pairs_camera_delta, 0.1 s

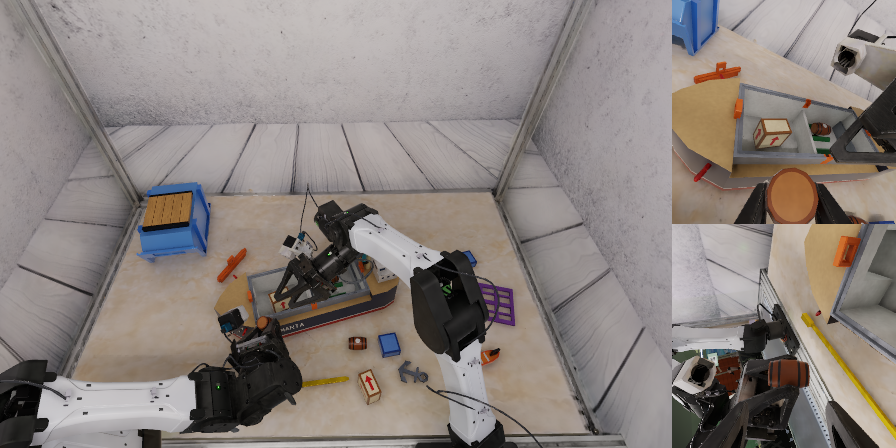R -99 153 782, -76 65 2, 38 43 82, 58. L -139 211 771, 3 -49 87, 90 -37 -24, 30. Camera 865, -1 -66 -75

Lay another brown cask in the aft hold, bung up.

R: position x=-17 y=+17 z=+1 rotation rx=-0.4 ry=+1.0 rz=+0.3 grip=-1 | L: position x=+0 y=+0 z=+0 rotation rx=-0.1 ry=+0.0 rz=+0.0 grip=-11
